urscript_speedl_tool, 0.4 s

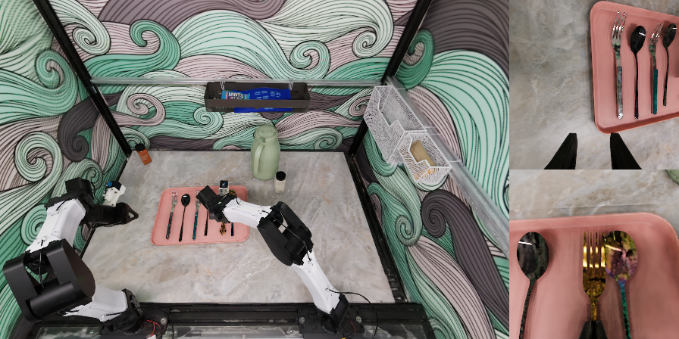R -117 857 504, -5 83 55, 100 5 1, 6. L -432 750 412, 32 86 39, 94 -35 1, 32. Camera 877, 1 76 65, 100 -1 0

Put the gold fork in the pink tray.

speedl(in_tool([0.001, -0.001, -0.001, 0.00, 0.00, 0.00]), a=5) # right
rq_move(255) # right
speedl(in_tool([0.000, 0.000, 0.000, 0.00, 0.00, 0.00]), a=5) # left
rq_move(163) # left
